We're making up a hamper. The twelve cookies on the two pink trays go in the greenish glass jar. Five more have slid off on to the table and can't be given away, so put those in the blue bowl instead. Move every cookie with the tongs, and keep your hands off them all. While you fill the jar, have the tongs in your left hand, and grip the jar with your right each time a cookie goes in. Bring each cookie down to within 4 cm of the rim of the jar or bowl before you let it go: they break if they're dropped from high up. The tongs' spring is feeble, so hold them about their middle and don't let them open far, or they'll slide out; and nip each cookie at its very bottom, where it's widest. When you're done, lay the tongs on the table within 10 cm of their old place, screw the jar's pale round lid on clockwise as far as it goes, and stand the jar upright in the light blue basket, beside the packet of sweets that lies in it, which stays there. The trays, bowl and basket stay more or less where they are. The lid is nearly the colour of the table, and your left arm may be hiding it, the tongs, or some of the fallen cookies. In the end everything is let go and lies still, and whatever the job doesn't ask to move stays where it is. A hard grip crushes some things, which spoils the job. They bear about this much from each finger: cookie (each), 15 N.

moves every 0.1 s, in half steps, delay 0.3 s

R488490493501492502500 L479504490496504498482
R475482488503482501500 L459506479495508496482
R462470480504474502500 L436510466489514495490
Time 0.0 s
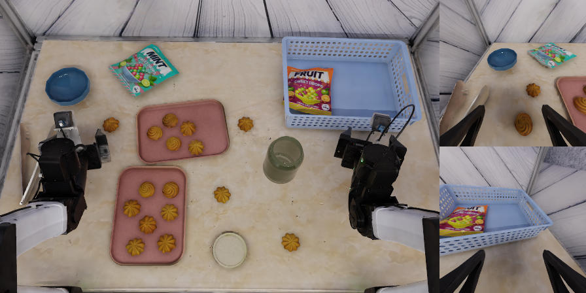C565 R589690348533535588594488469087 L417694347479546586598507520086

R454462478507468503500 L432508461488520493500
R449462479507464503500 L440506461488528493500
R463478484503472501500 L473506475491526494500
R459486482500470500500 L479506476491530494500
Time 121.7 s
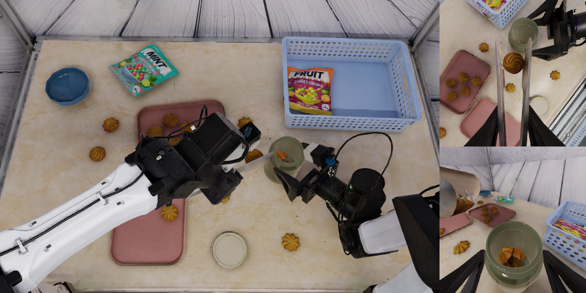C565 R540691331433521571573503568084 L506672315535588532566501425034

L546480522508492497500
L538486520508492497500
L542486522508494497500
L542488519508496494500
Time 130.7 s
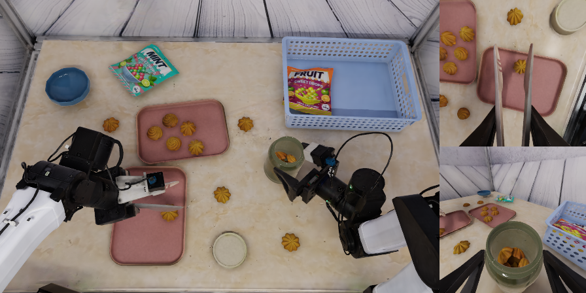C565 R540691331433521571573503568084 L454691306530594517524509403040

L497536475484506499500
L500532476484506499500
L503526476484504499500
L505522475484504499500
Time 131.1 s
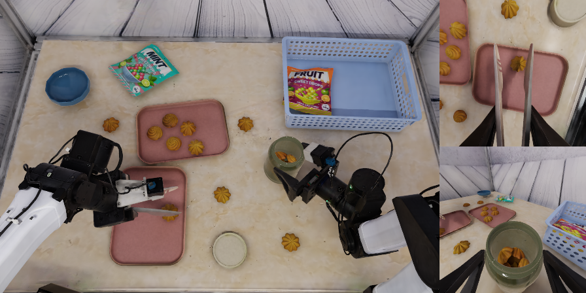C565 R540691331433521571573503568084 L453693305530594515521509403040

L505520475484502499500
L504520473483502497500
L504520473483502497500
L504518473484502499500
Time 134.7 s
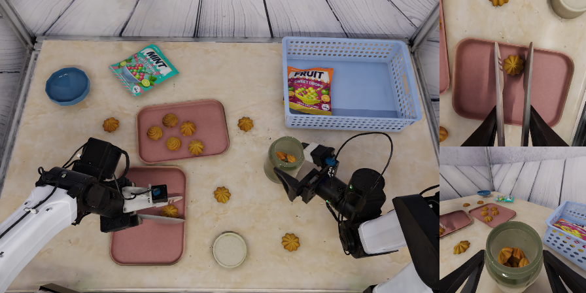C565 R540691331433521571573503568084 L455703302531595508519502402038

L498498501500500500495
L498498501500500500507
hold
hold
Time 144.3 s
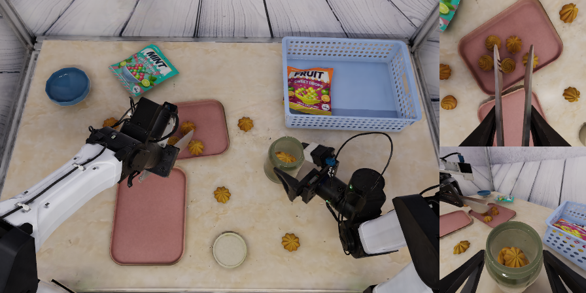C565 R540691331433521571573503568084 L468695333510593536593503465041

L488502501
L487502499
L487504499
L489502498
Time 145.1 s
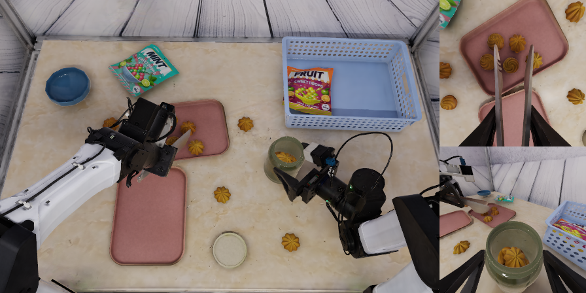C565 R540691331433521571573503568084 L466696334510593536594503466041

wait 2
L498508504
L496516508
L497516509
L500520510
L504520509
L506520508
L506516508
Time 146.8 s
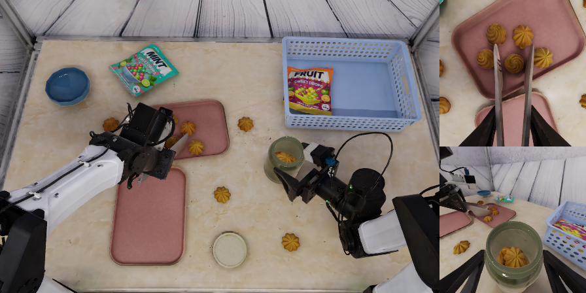C565 R540691331433521571573503568084 L465702334508593535595504468041

L505504504
L504502502
hold
hold
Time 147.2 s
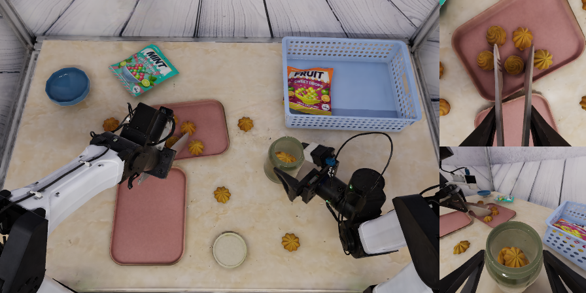C565 R540691331433521571573503568084 L465703335509593536594504467041

hold
L502500499499500498495
L502500499499500498495
L502500499499500498494
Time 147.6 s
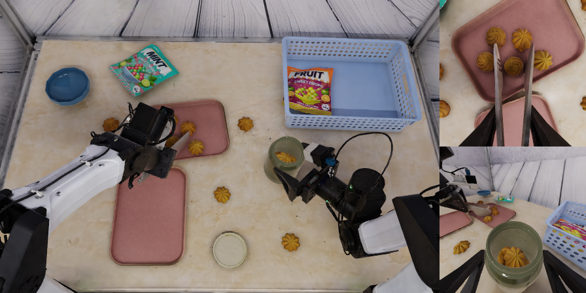C565 R540691331433521571573503568084 L465703335509593537594504467041

L500500500500500500494
L500500500500500500494
L500500500500498500494
L500500500500498500495
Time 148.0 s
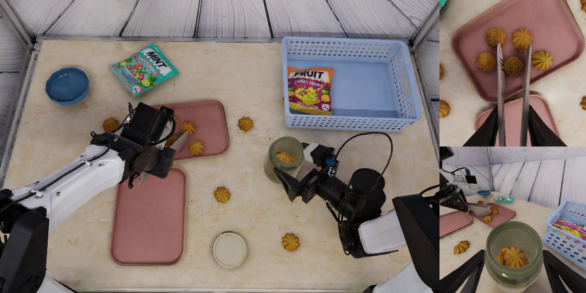C565 R540691331433521571573503568084 L465703335509593536594504467035

L500500500500500500495
L500500500500500500507
hold
hold
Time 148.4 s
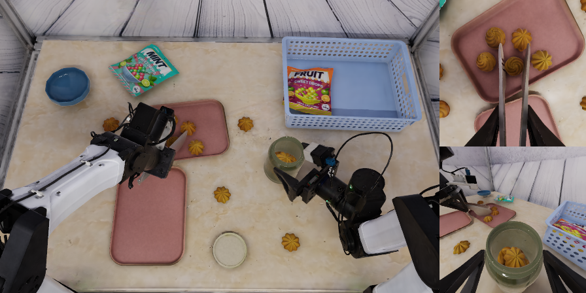C565 R540691331433521571573503568084 L465703335509593536594504467033

hold
L500476500
L500452500
L518412495502508499500
L537374494507516495500
L570358489514530493500
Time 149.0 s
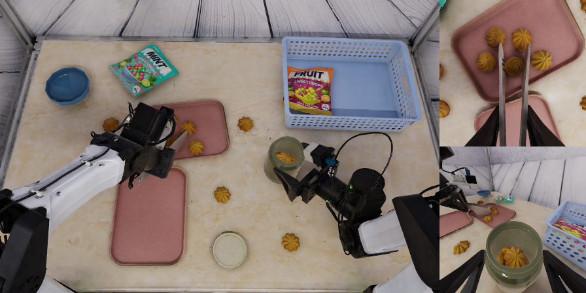C565 R540691331433521571573503568084 L465703335509593536594504467033

L592362478518542490500
L598394469515546490500
L590418468513546491500
L571436476512538492500
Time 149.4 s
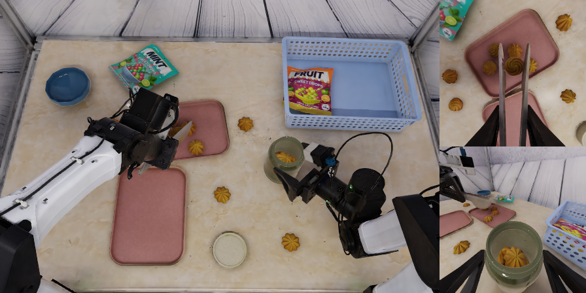C565 R540691331433521571573503568084 L470689336513592538592504461033

L574434481510532490500
L584430484512528489500
L594430485512528489500
L597444479509520492500
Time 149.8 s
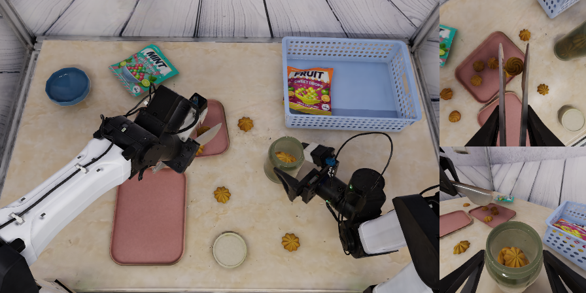C565 R540691331433521571573503568084 L483680332523590538582503443033

L593456477504512495500
L591460474501506497500
L564466483
L559468487
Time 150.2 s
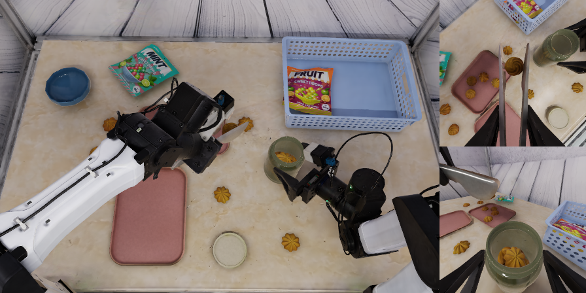C565 R540691331433521571573503568084 L497672330532586539574503433033

L562472484503494501500
L575470485504494499500
L565472485504496499500
L553480486
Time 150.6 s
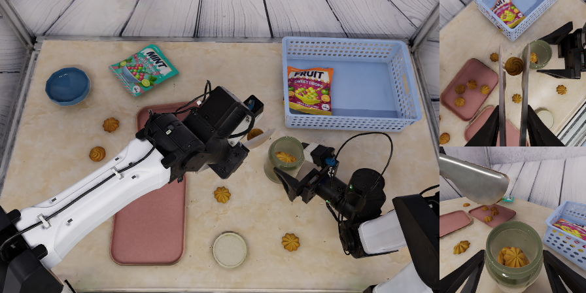C565 R540691331433521571573503568084 L508670327534587537572501430033

L540486492504494499500
L540488495504494499500
L537488494504494499500
L536484492503496498500
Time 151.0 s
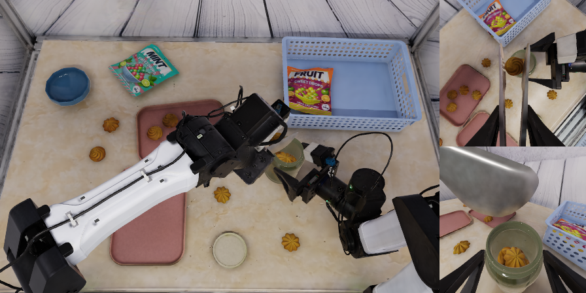C565 R540691331433521571573503568084 L519669324534587536571501430033

L528482495505496497500
L521486498505496497500
L516490501506496498500
L517494500506498498500
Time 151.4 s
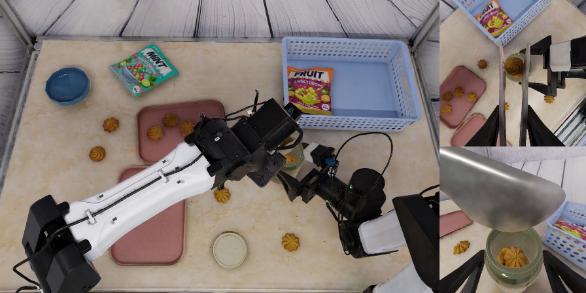C565 R540691331433521571573503568084 L524670323533587536572502431033

L520496501506498498500
L520494501507498495500
L518490502507498495500
L515486504508498494500
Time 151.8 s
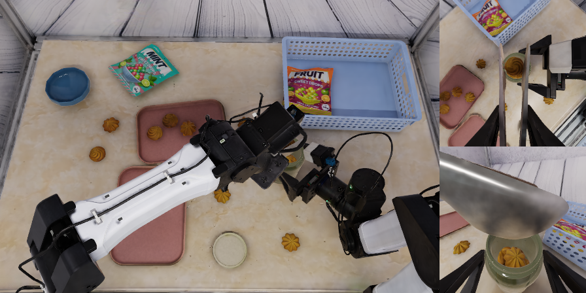C565 R540691331433521571573503568084 L525672322532588536573502432033

L512486504507498495500
L511488502507500495500
L510488500506500498500
L510488500506500498500
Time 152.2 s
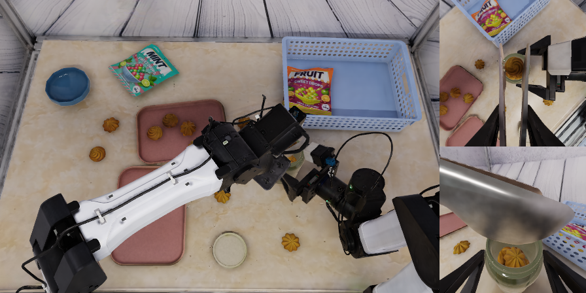C565 R540691331433521571573503568084 L526672322532587536573502432033

L507490500
L506490501
L503492505
L502492503
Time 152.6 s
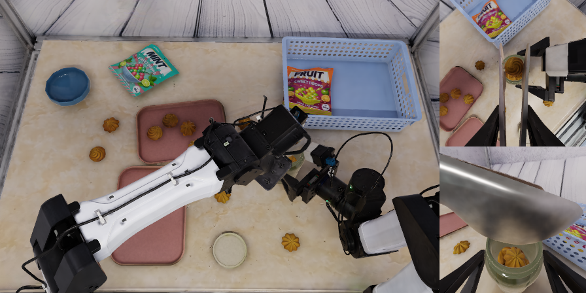C565 R540691331433521571573503568084 L527672322532587537573502432033

L501494502
L501494502
L501494502
L501494502
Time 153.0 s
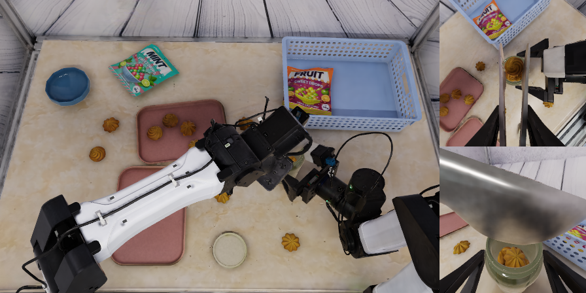C565 R540691331433521571573503568084 L527672322532586539573503432033

L501494502
L501494502
L500496500
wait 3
L500498500499500498514
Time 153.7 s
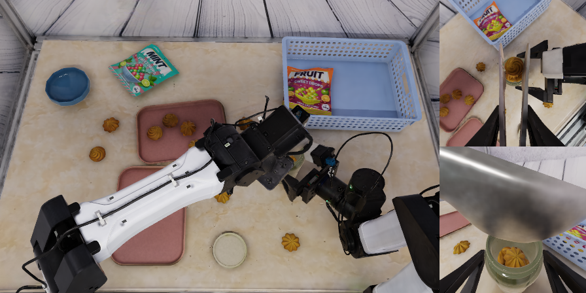C565 R540691331433521571573503568084 L528671322533586539573503432033

L500498500499500498507
hold
hold
hold
hold
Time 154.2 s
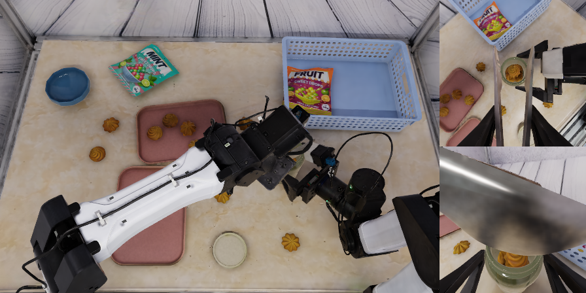C565 R540691331433521571573503568084 L528671322533586539573503432042

hold
L488482503
L475464512
L447464522
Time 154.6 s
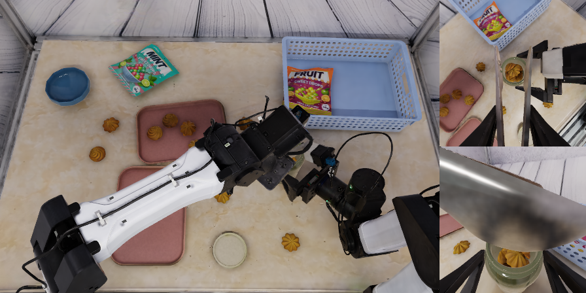C565 R540691331433521571573503568084 L528671322533586539573503432041

L419466531
L399476530
L421490515
L427508506499506506500
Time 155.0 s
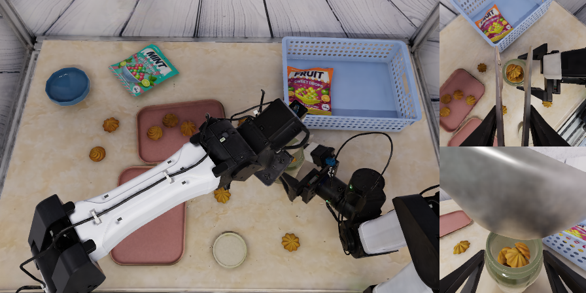C565 R540691331433521571573503568084 L525668324534586539574501432041

L427522504497508507500
L411530505496508505500
L430516511
L432510515503506501500
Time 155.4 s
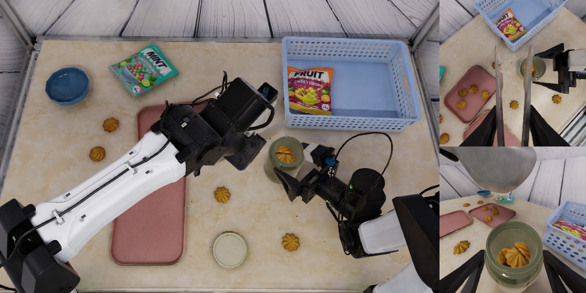C565 R540691331433521571573503568084 L513665329534585540575502434041

L436512512503508498500
L423524511500510500500
L435520511501508502500
L440518515501514502500
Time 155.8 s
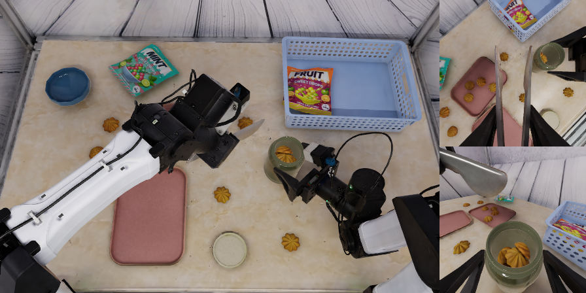C565 R540691331433521571573503568084 L501668331532586539575502434041

L439520513499522503500
L426524516497526502500
L437520511497522502500
L441524506495526503500
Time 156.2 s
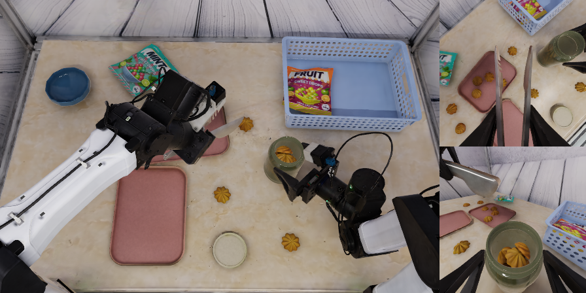C565 R540691331433521571573503568084 L490671335532587539574503433041

L441530502493532505500
L429538502490534507500
L440540500490526507500
L444548500487528506500
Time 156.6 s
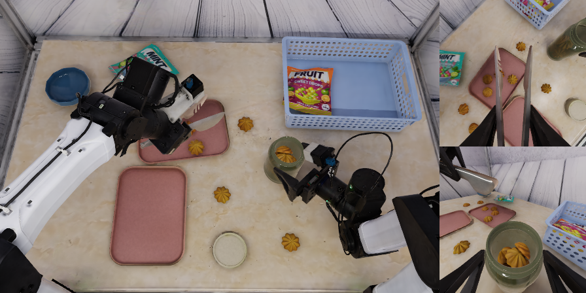C565 R540691331433521571573503568084 L479673340534586537569504428041

L445552501487532506500
L436554505485534506500
L446542506488526503500
L450538505489528502500
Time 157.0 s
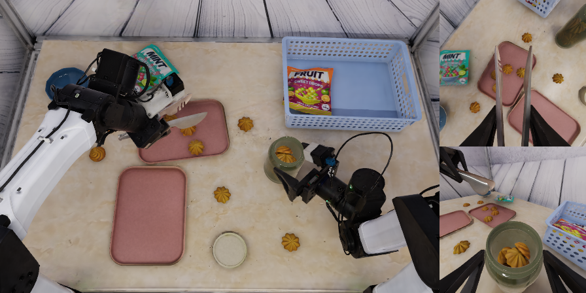C565 R540691331433521571573503568084 L468676344534588534562506422041

L452540501489530502500
L444548507488532501500
L450546501487524502500
L459546494486524500500
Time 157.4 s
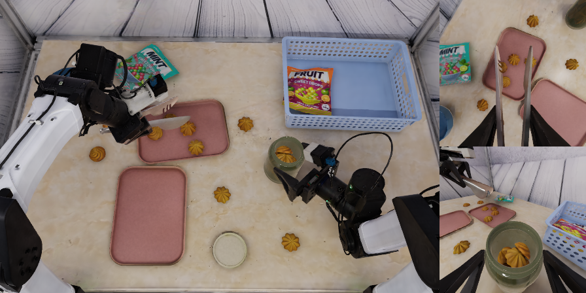C565 R540691331433521571573503568084 L457681348534590528554506416041

L473542489487522499500
L477540491489520498500
L476542490488516496500
L479538487488514496500
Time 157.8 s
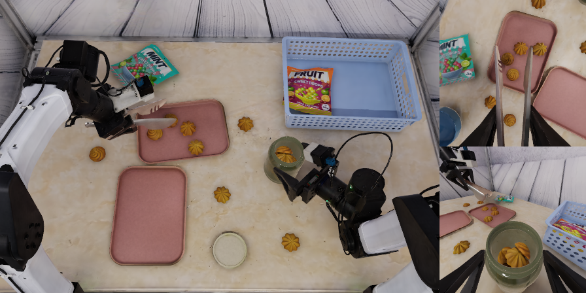C565 R540691331433521571573503568084 L448686352533591525548507412041

L488530486488514496500
L494528485488512493500
L498528482488510493500
L496532481488506493500
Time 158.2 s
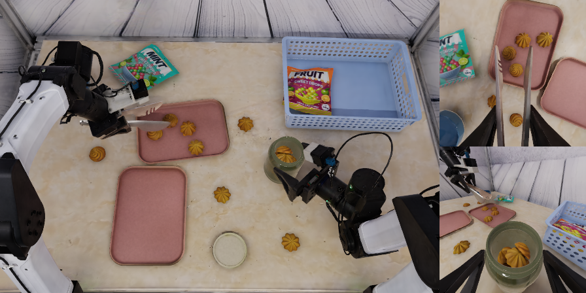C565 R540691331433521571573503568084 L444690354532592522541507409041

L496534481487506495500
L498536482487506495500
L500536478485504493500
L501530480487504492500
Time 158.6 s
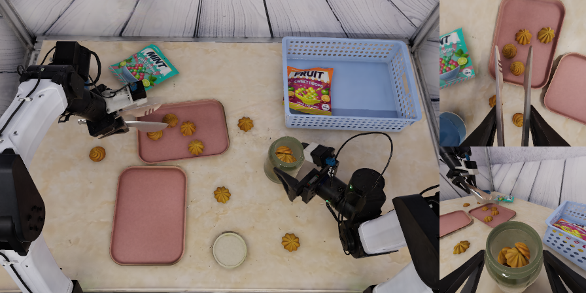C565 R540691331433521571573503568084 L443691355533592522538508408041

L503524479488504493500
L504522478488504493500
L505524475487504492500
L505524475485502493500
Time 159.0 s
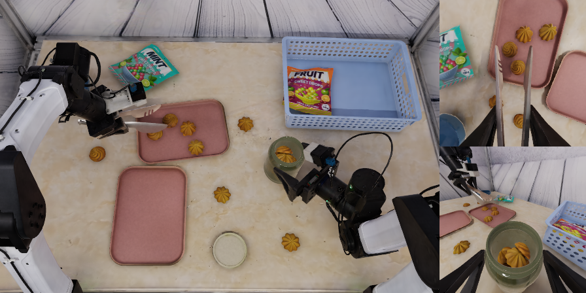C565 R540691331433521571573503568084 L442693355533592521537508408041

L503522476487502495500
L501520477488502496500
L502512482491502497500
L502504489
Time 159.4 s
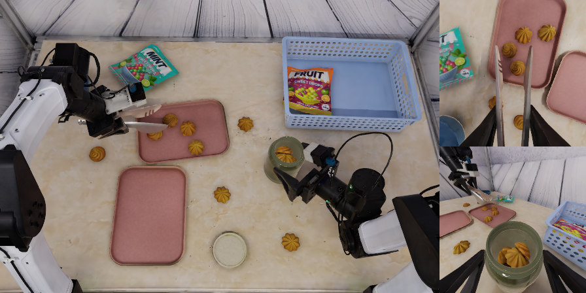C565 R540691331433521571573503568084 L442694355534592520537506407041

L501500494
hold
hold
hold
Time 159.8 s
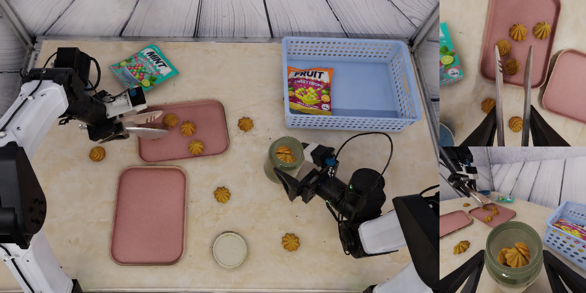C565 R540691331433521571573503568084 L442696353536592516536502407041

hold
L501510504
L502518506
L502518506
L502520506
L503518508
L503518508
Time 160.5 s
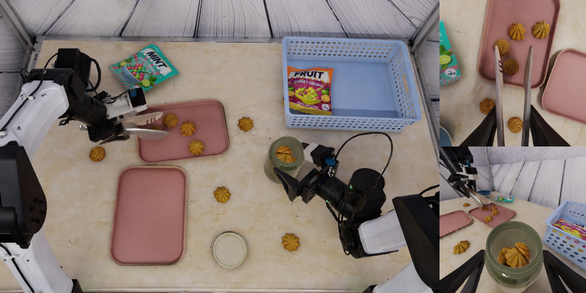C565 R540691331433521571573503568084 L442697352536592514536500407041

L502520506
L502522506
L501518509
L501510509
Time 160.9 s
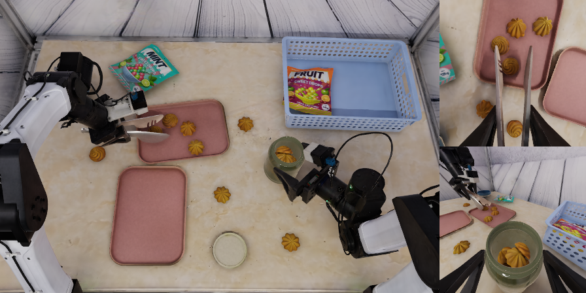C565 R540691331433521571573503568084 L442700352536592514536500407041

L501506509
L502502506
L502502506
L502502506
